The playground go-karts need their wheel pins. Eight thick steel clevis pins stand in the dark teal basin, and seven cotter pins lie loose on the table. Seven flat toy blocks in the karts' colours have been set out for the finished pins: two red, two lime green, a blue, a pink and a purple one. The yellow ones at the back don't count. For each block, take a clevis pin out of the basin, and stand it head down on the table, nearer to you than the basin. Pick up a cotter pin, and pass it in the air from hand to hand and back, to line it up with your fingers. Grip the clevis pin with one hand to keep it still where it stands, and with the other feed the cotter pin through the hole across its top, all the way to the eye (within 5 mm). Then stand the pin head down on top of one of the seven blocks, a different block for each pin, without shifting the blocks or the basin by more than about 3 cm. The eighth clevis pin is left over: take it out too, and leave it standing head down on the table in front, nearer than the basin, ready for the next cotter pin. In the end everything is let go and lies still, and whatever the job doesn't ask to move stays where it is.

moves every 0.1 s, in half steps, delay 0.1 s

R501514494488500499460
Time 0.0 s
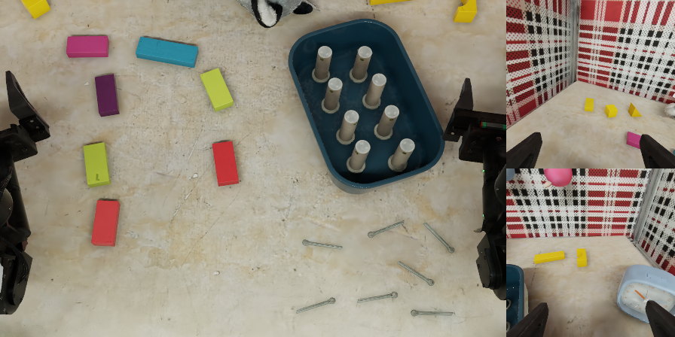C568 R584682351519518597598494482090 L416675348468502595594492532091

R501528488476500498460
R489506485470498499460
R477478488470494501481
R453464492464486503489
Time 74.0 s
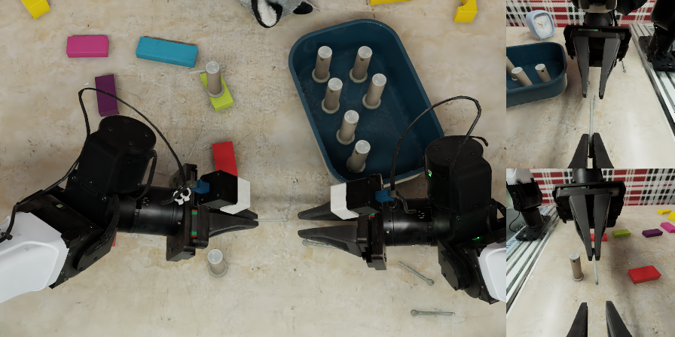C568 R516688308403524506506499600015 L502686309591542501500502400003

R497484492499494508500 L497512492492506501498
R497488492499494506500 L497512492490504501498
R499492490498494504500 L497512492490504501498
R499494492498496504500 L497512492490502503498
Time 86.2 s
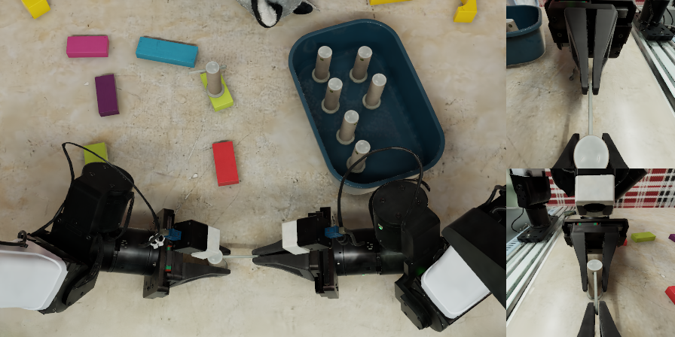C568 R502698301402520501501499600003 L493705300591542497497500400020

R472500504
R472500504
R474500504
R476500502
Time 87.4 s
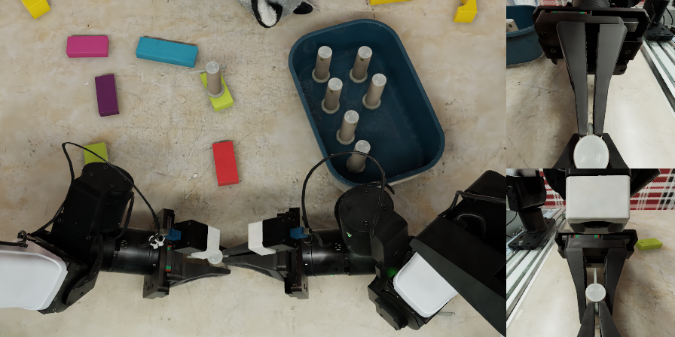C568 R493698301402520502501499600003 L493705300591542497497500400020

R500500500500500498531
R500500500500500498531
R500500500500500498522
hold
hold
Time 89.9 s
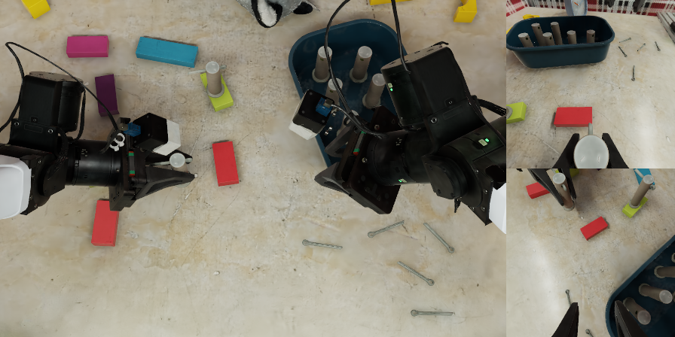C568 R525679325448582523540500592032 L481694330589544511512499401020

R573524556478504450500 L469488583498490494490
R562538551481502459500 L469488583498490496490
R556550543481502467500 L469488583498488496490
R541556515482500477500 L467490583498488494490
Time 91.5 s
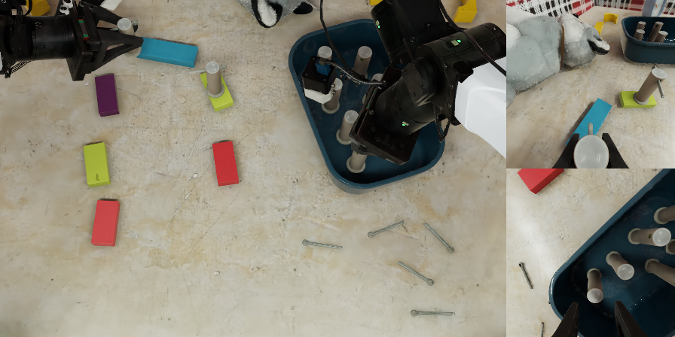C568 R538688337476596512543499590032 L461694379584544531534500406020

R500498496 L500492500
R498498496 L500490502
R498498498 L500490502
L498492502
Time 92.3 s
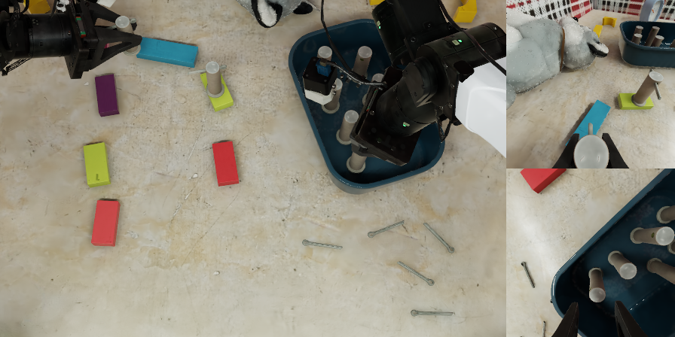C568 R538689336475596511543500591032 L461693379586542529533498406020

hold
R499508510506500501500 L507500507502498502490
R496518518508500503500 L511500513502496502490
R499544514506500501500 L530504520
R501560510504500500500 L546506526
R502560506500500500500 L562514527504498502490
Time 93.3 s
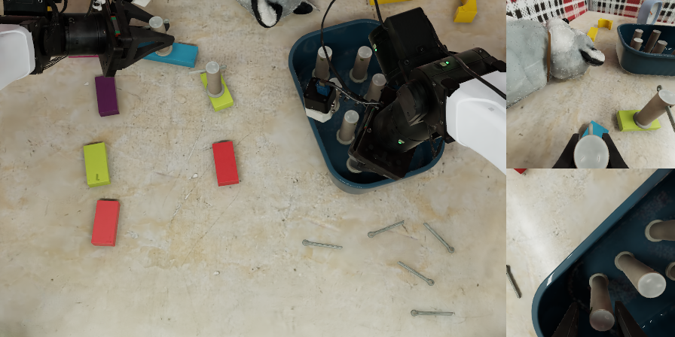C568 R539699336475596510543501590032 L473697381587541526530496405020

R497502510 L500518518506492505490
R499504506 L499516514506494505490
R499504506 L499516512504494506490
R498504504 L499516510504494506490
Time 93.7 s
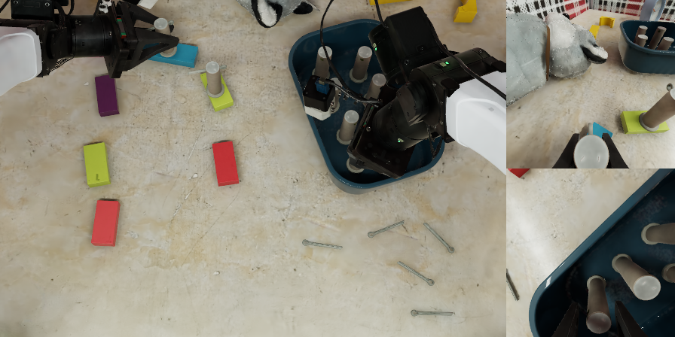C568 R538699336475596512543500591032 L473699382587541527531497405020

R498502504 L499514508502494506490
R500502502 L499512508502494506490
L499510506502496506490
L499510506502496506490
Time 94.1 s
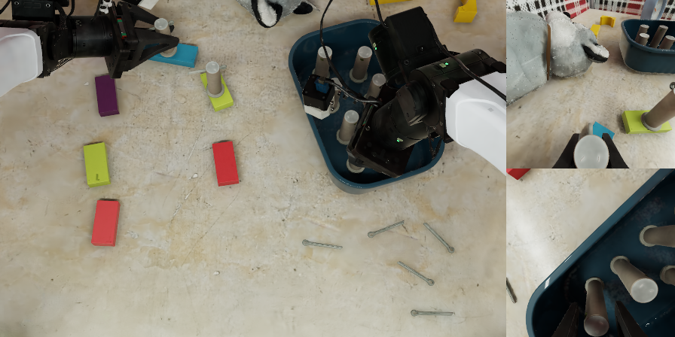C568 R538699337474596513543499591032 L473700383587541527531497405020

L499510506502496506490
L499510506502496504490
L498508504
L500506502
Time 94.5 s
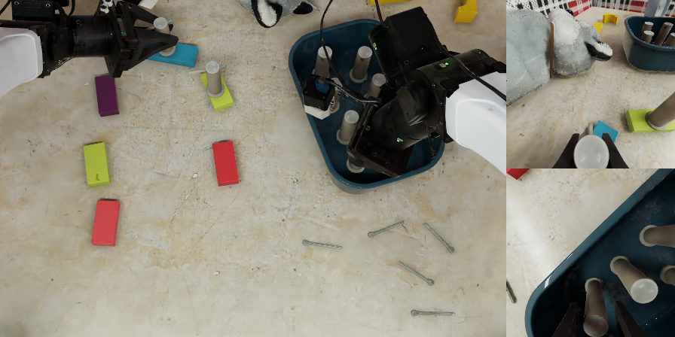C568 R538699337475596512543500590032 L473700384586542529532499405020

L500506498
L500504496
L500504496
hold
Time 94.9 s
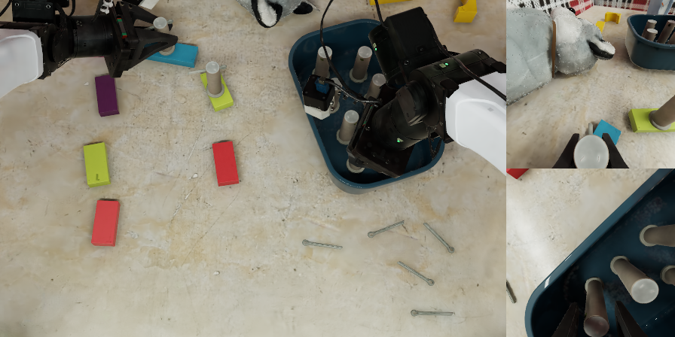C568 R538699337475596512543500591032 L473701384586542530533500406020

hold
hold
R500500500500500498468 L500500498498500500519
R500500500500500498468 L500502498498500500519
R500500500500500498482 L500502498498500500516
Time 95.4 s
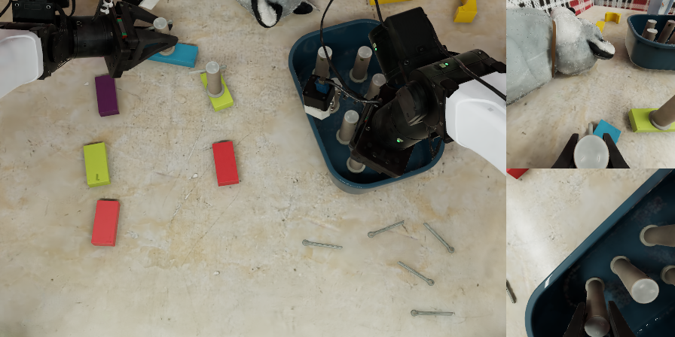C568 R538699337475596512543500591019 L473701384586542530533500406029

R500500500500500498481
R500500500500500498481
hold
R503492492496500496490 L497494490496502500500
R508486481492500495490 L492488481492502501500
R510458481490502495490 L482456477492502499500
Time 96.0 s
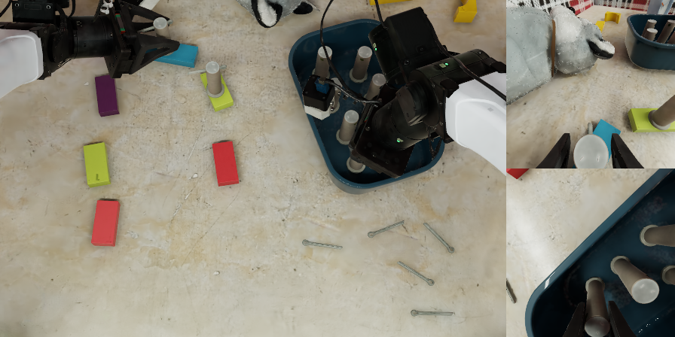C568 R538699337475596512543500591020 L473701384585543529533498406037

R510432481490504495490 L474420478
R506392496498508498490 L464382473500498496500
R501366508506512501490 L457350469505496494500
R493362507510520503490 L461364437497492490500
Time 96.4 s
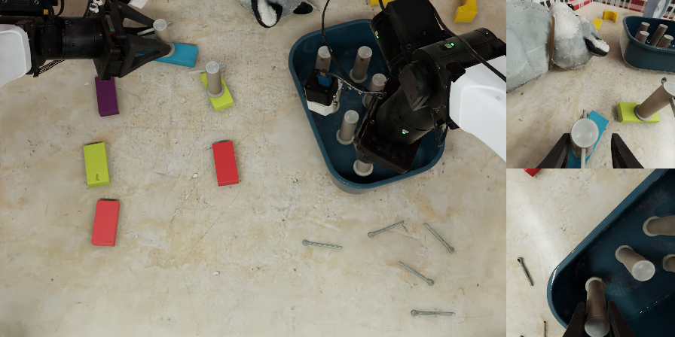C568 R539692335477597506544505590020 L469696380585545528535492406037

R486366503512528503490 L468402402485490487500
R468396479510534503490 L474444376468488483500
R448422460508538501490 L479462373462486481500
R429450440504544502490 L480462381462484479500
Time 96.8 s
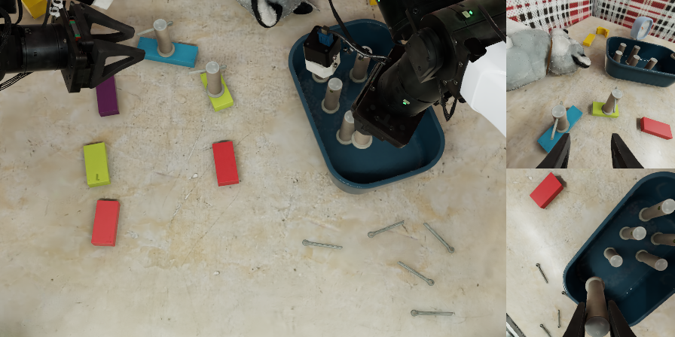C568 R535676336478597513553501585020 L463683366585542530540484410037

R420460436506550503490 L478458385464482479500
R417472439508554505490 L480454387466482477500
R417480443511558507490 L480458385464482475500
R418492451513560509490 L482462379464482475500
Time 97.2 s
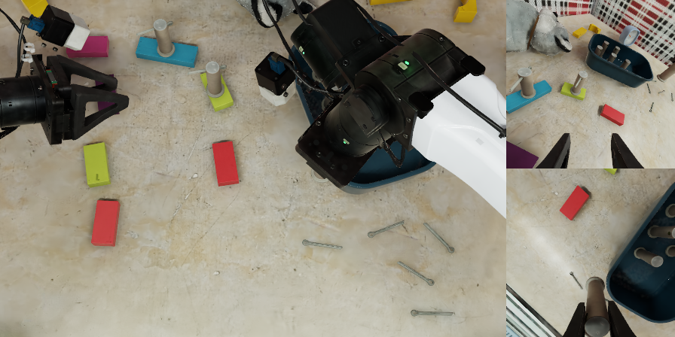C568 R521675324482597514566501575020 L460680347586541530546463419037

R420504457515560511490 L483466375462484475500
R420516459513560511490 L483468371466484475500
R418526461513558511490 L483468369470486476500
R408534462513552511490 L484470383476488480500
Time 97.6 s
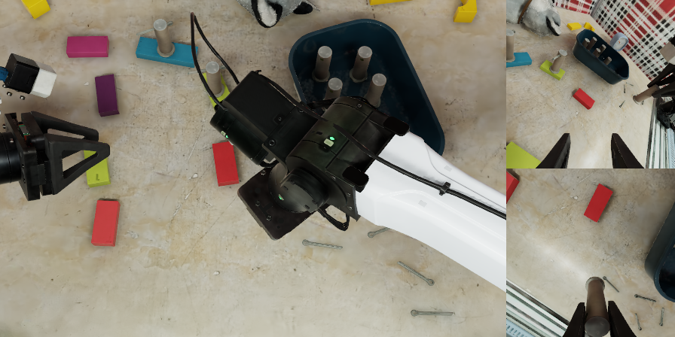C568 R508679312486597518580500560020 L456676328587537533549445432037

R402544462511546511490 L485472399483490483500
R413554469511536511490 L492478426489494489500
R426556478511528511490 L495486446493498491500
R453550496513520511490 L501490466498500494500
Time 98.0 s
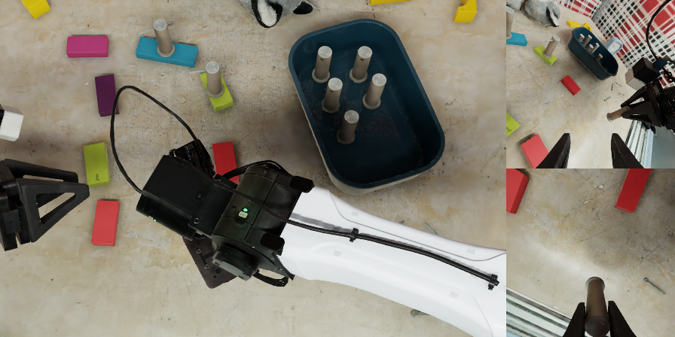C568 R495689301490597520588500547020 L453673315586534537551437441037

R474544506511516507490 L502492476
R487530515511512507490 L504492482
R488518519513508507490 L505490488
R487510517513506507490 L503490490
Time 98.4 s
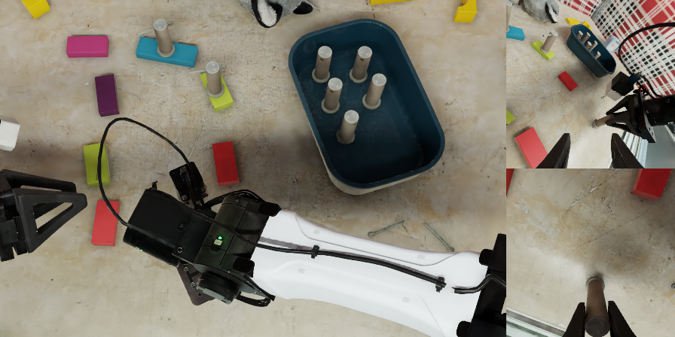C568 R492699299491598520591499542020 L452673312586534537550436442037

R491508515510504505490 L503490490
R491502515510504505490 L503492492
R493500513508504503490 L501494494
R497500510508504503490
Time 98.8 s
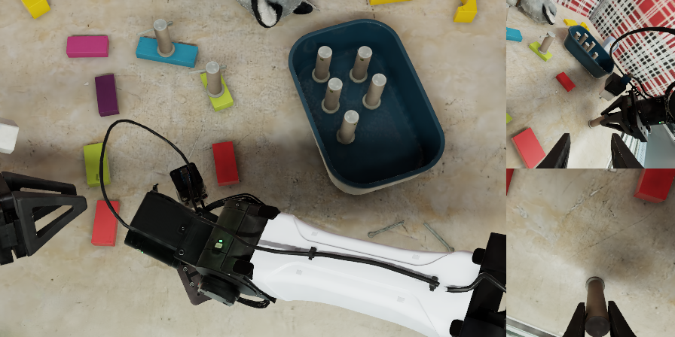C568 R491700300490597522591500541020 L453672311587533537549436441037

R499500508506504501490
R499500508506504501490
R499500508506504501490
R501500506506502501490
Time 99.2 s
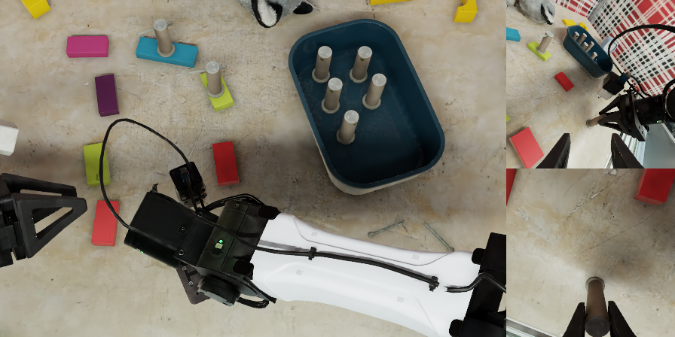C568 R491700301489597523591500541020 L453672311587533537549436441037

R500500504
hold
hold
R504500498
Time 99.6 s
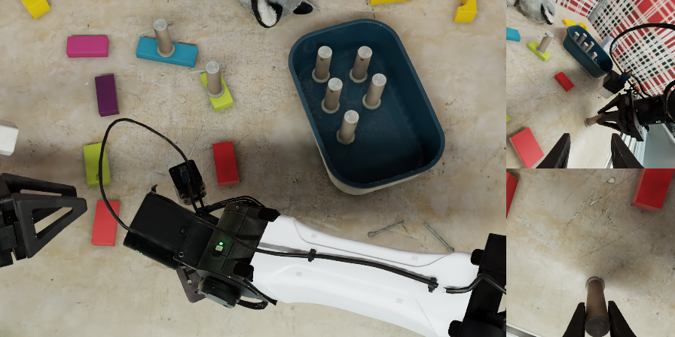C568 R491700302489596526592500540020 L453672311587533537549436441037

R504500498
R504500498
R504500498
R504500498
R504500498
R504500498498500498514 L500500502500500500478
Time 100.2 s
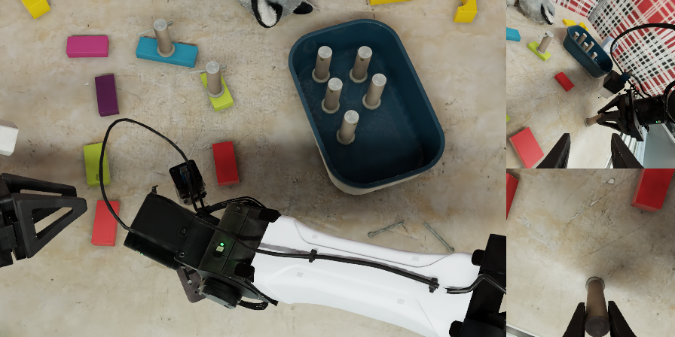C568 R491700302488596526592500540020 L453672311587533537549436441037

R504500498498500498513 L500500502500500500478
R502500498498500498512 L500500502500500500487
R494494501
R490492503
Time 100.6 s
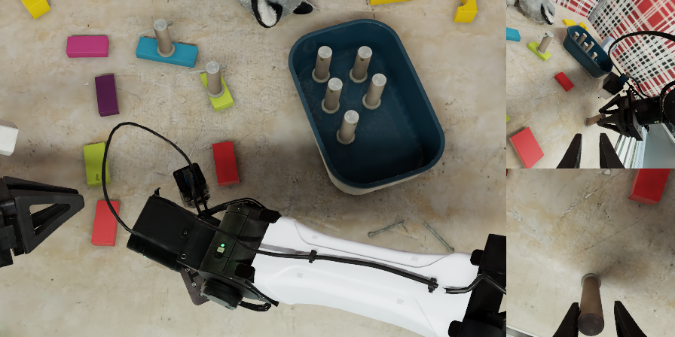C568 R492701301491596525592498540031 L453672311587533537549436441015

R490492503
R496482502500500502500
R502472500500500498500
R500454500500498498500
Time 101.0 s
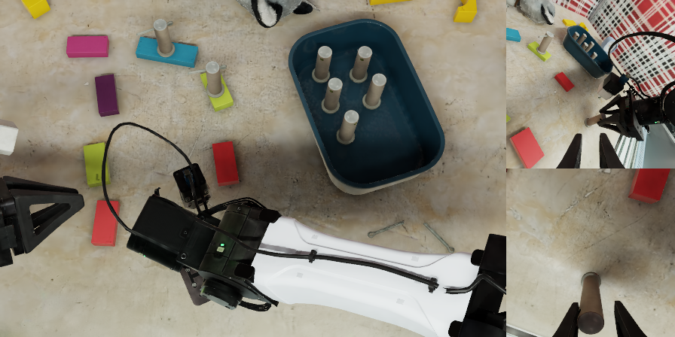C568 R492701301491597524592498540031 L453672311587532537549436441015

R498440500500494500500
R518438500500488500500
R540440499500482500500
R580458493498472496500
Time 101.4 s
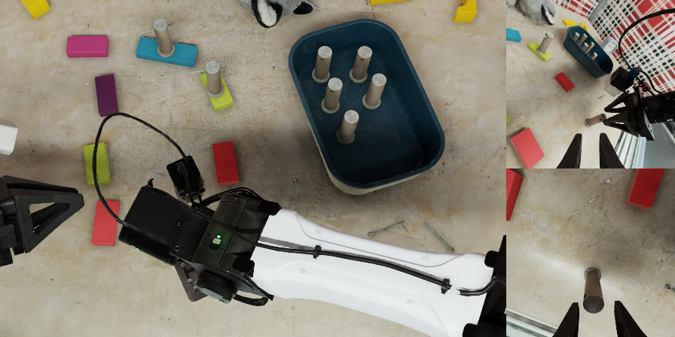C568 R492694301491597524590498543031 L453672311587532537549436441015

R614480490495468488500
R633504487493460485500
R631514487491454483500
R625514487489448487500
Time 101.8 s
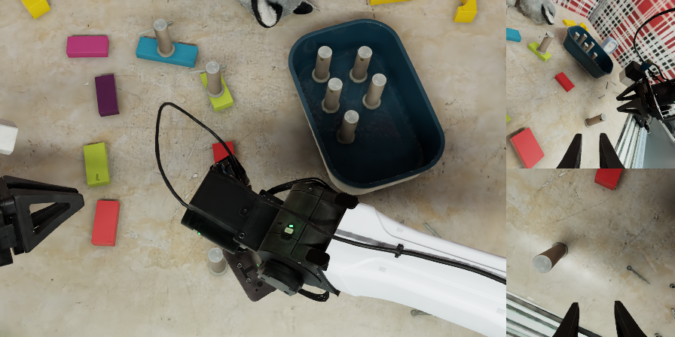C568 R510692300493598519584495554031 L453672311587532537549436441015

R617512488487444491500
R615514488490444495500
R615514488490442499500
R615522488492448501500
